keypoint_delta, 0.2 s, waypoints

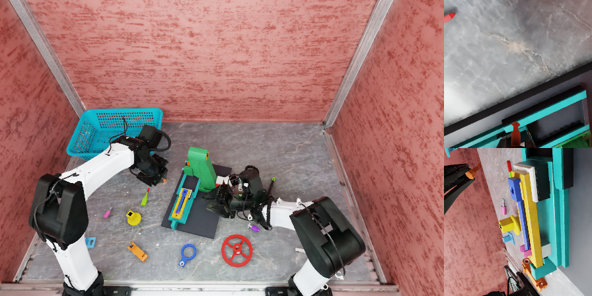R -43 778 396, -91 39 17, 35 91 -24, 44. L -211 785 492, 19 97 18, 52 -25 81, 13. Camera 882, 1 78 63, 100 -1 0

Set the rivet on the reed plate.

R500500500498496500501504498 L511495497527499455539490457
